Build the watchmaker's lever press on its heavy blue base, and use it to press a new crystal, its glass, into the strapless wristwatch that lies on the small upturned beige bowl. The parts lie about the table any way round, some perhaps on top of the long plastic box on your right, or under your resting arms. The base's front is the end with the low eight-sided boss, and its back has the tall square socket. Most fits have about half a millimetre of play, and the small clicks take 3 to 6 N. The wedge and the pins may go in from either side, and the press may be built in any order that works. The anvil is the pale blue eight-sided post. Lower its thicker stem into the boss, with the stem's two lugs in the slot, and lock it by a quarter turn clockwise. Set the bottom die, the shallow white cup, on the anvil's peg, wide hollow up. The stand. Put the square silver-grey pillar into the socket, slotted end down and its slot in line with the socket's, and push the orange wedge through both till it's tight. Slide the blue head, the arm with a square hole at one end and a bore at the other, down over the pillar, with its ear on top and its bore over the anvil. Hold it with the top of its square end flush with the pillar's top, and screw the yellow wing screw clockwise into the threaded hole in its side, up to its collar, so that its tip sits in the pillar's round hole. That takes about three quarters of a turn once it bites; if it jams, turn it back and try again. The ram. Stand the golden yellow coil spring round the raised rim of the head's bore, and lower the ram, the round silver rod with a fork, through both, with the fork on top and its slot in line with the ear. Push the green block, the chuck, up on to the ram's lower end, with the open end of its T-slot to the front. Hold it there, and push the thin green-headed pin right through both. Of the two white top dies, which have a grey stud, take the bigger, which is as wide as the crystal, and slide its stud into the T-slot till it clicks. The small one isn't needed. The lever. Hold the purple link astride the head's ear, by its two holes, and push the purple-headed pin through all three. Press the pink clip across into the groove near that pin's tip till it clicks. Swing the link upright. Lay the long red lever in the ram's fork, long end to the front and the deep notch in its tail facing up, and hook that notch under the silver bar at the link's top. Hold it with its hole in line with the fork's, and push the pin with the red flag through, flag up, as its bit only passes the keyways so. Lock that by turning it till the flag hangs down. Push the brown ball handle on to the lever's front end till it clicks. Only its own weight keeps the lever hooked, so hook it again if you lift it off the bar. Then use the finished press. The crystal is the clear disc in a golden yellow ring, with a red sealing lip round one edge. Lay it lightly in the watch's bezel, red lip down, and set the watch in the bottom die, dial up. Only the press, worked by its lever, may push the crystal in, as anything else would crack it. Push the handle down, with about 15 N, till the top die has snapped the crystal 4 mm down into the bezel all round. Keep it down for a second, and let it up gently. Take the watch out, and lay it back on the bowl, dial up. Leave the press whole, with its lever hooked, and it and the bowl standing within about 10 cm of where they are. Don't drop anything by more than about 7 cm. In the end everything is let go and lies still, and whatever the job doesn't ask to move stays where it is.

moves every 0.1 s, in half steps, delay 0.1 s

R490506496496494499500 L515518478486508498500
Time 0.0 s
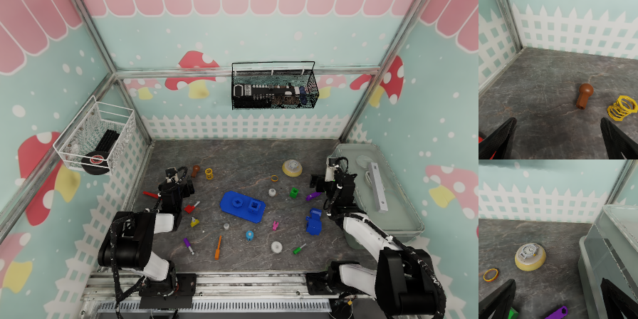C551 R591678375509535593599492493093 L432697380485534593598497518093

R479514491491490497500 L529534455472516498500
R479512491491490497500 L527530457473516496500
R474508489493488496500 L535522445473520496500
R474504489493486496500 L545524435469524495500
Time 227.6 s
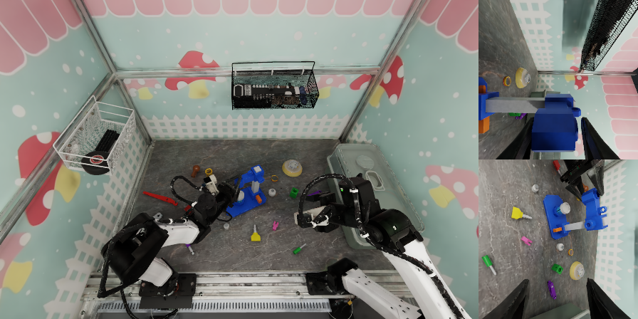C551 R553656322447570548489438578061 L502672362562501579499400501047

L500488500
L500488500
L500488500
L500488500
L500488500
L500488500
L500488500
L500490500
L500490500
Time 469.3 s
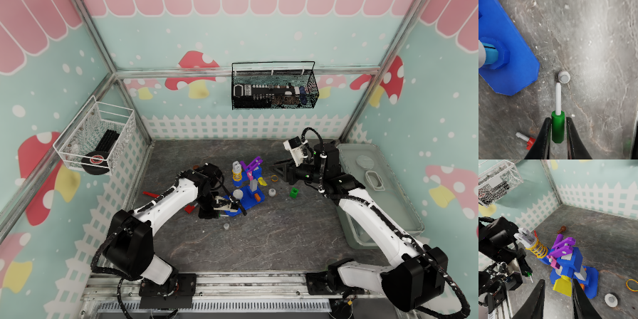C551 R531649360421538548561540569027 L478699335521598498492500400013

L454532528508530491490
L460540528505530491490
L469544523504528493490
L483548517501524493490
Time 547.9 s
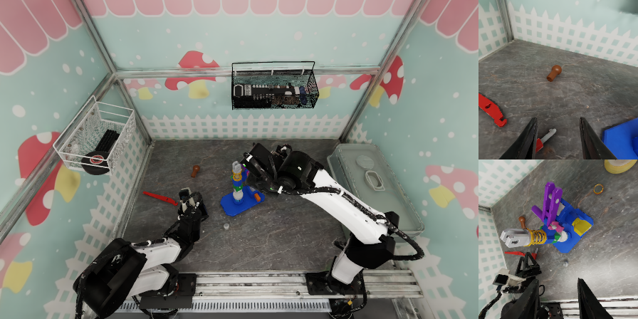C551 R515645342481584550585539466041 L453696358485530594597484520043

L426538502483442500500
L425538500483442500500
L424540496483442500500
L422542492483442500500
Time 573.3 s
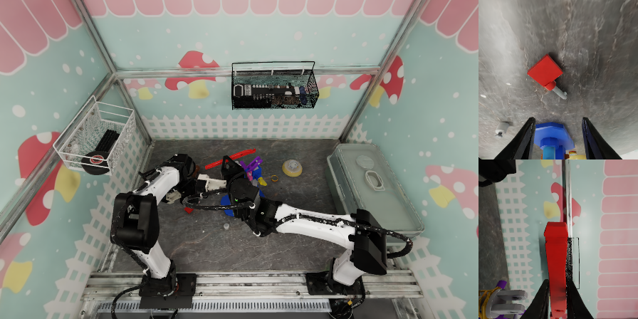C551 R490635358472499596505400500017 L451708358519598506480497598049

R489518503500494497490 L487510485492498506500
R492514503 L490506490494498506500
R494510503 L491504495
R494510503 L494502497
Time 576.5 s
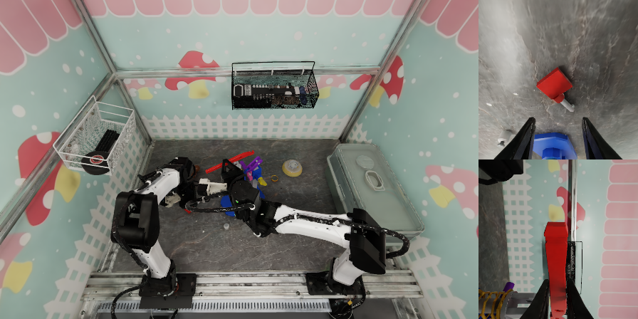C551 R489640359469500595501400500017 L449713355515599503478501598049

L499540507
L499538507500500500500
L503532503
L506524500
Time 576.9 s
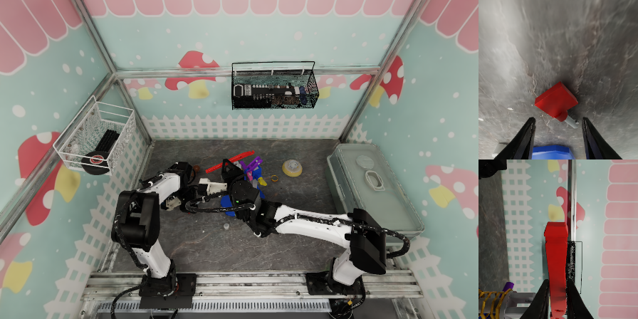C551 R489640359469500595501400500017 L449718355515599504478499598049

L511516491
L517510488
L518506487
L522502485
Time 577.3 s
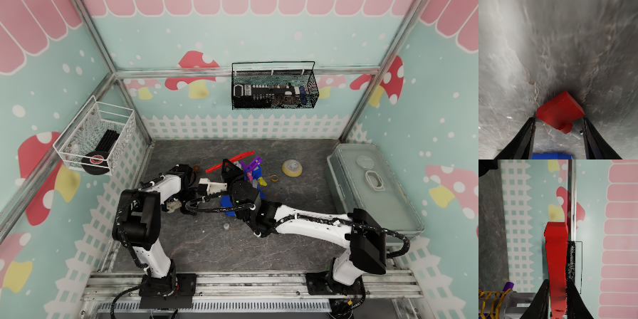C551 R489640359469500595501400500017 L449721353515599503477501597049

L519496485
L518496481
L516496477
L515496476
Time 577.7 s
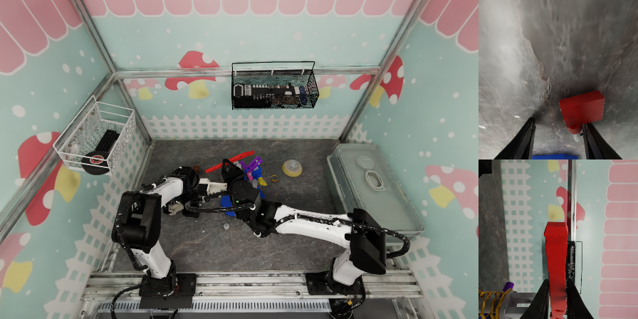C551 R489640359469500595501400500017 L451721351515599503478500597049

L511496480499500499500
L508496486497502500500
L505482491496504499500
L505468491494506500500
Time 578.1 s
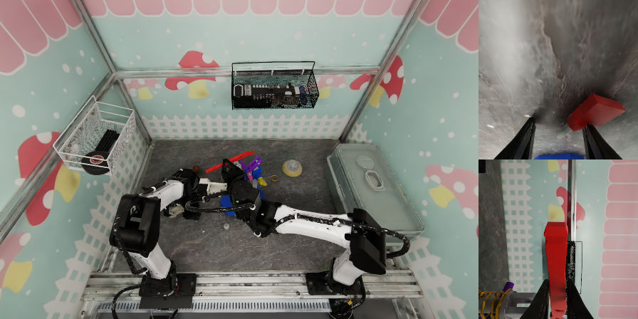C551 R489640359469500595501400500017 L452721348515599503477501597049

L493460499491506492506
L479452510491508486506
L466456515491508480500
L464466512490508482500
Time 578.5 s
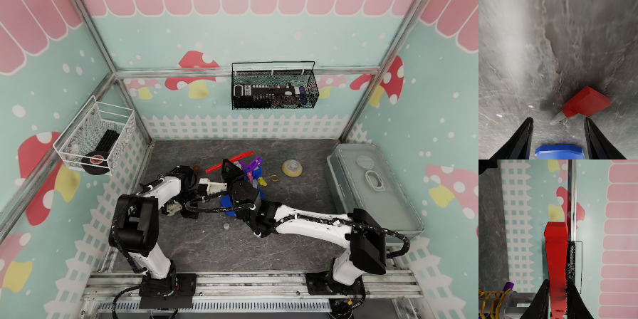C551 R489640359469500595501400500017 L450717349518598500478504597055

L472478503485508483500
L487488496487510488500
L493490499490508490500
L494490503493506493500
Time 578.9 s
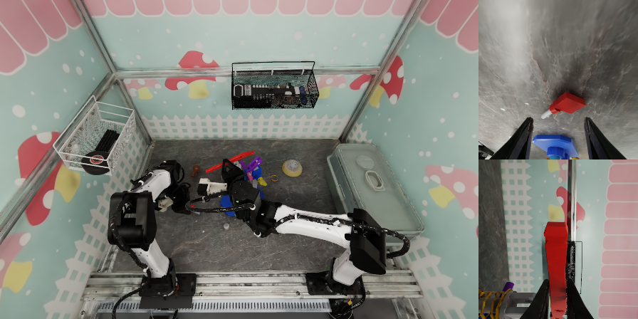C551 R489640359469500595501400500017 L444713351525597497478509597055

L492492509496502493500
L490492510497500494500
L492494509497500494500
L492494512496502496500
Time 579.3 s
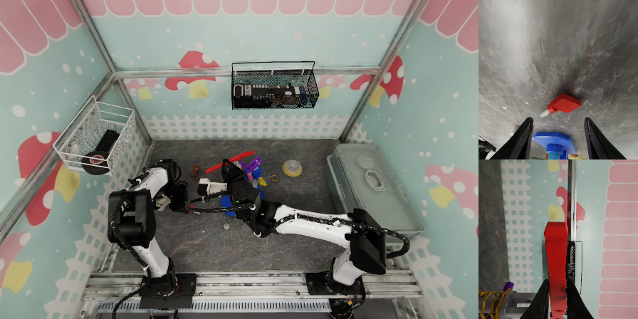C551 R489640359469500595501400500017 L442713352527596496478510597055

L492494512496502496500
L496494507
L501496501
L504496498
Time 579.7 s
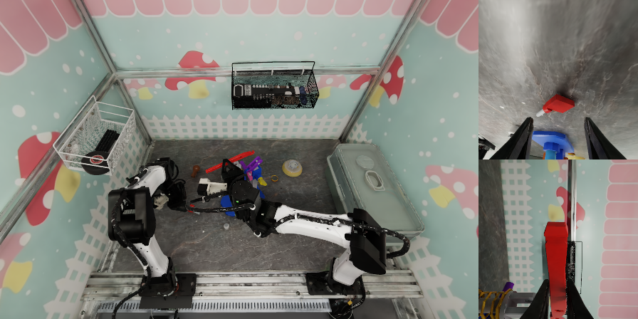C551 R489640359469500595501400500017 L440712354527596496478511597055

L504498501
L504498501
L503498503
L504498501
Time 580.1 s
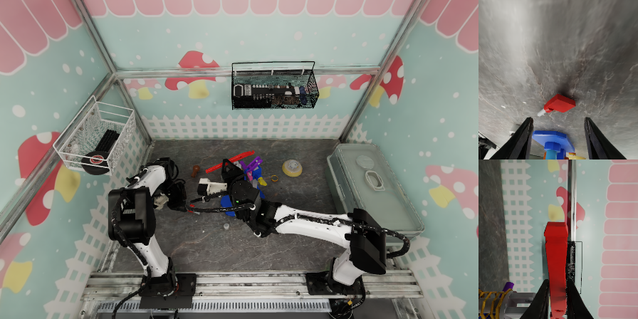C551 R489640359469500595501400500017 L440712354528596495478511597055

hold
hold
hold
hold
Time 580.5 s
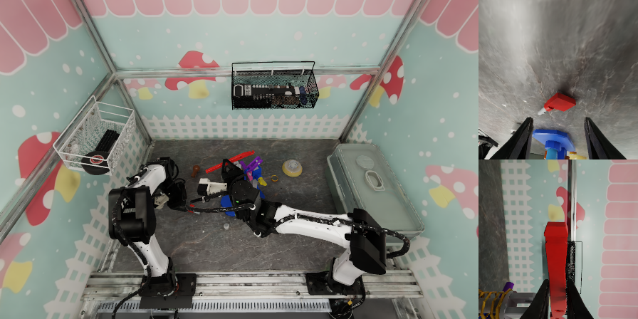C551 R489640359469500595501400500017 L440712354529596494479512597055

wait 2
R494504497 L500500500500512500500
R488508492501500499490 L500502497500524500500
R483514489501500496490 L501504499500538500500
R477522486500498494490 L501506496500548500500
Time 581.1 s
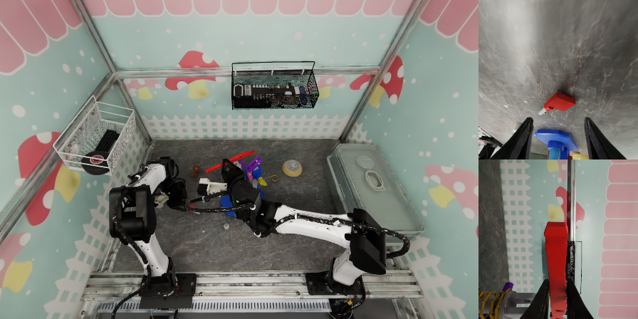C551 R489639358468500595501400500017 L440712354529595492485512598055

R480526489500500494490 L500506497500554500500
R486526498498500493490 L503504497500558500500
R490528504498502493490 L504504498499558501500
R492528506498502493490 L503504497499558501500
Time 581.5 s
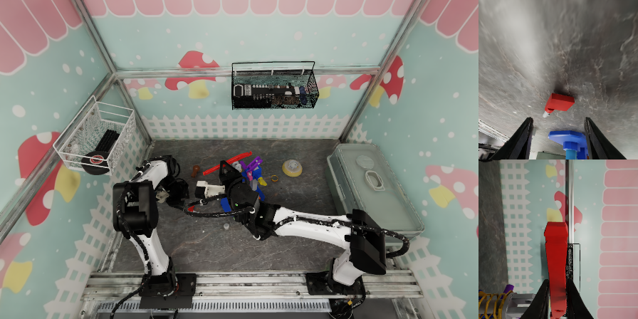C551 R487639356467499594502400499017 L441712355529595486508512599055

R492528506498502493490 L501506499500552503500
R492528506498502493490 L500508500500546503500
R493526504498502493490 L500516500502530504500
R497516503 L501524499502518504500
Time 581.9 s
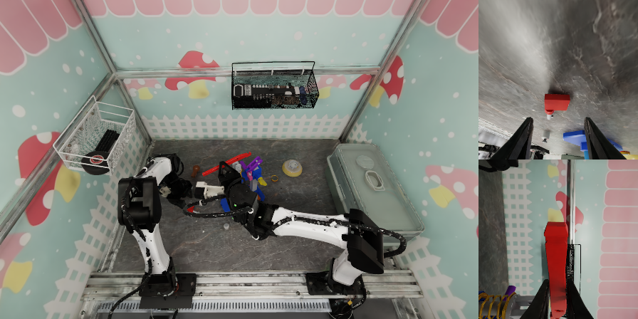C551 R486640356467499594500400499017 L443713357526595481529511595055

R501506501 L501528499502508504500
L500528497500504506500
L500528492500502506500
L500528489497502506500
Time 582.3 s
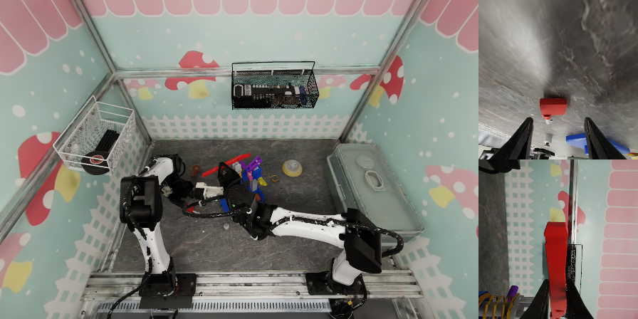C551 R486642357467500595499400499017 L444715357525595480536510593055

L500526486497502506500
L500526486497502506500
L500526486497502506500
L498522487497502506500
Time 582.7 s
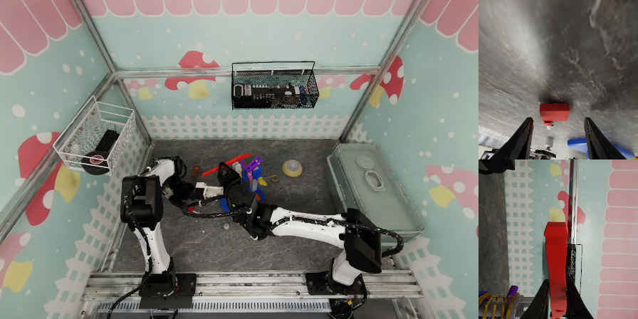C551 R486642357467500595499400499017 L444717356525595480536510593055

L497516492
L496514493
L496512493
L497512492
